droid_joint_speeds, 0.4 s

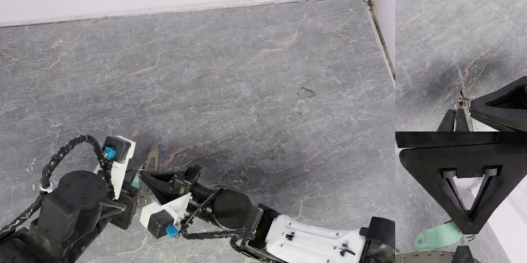R joints 57 102 34 64 -2 -42, 246 87 161, 51 86 -6, 66 -34 67, 2. L joints -40 59 47 -32 -7 -8, 249 119 183, 61 -36 -71, -50 -86 1, 2. Camera 127 3 741, 33 -3 -94, -11 -99 0

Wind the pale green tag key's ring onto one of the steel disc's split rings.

[0.01, -0.01, 0.00, -0.02, 0.01, 0.32, 1.00, -0.01, -0.17, -0.22, 0.26, -0.04, 0.02, 1.00]
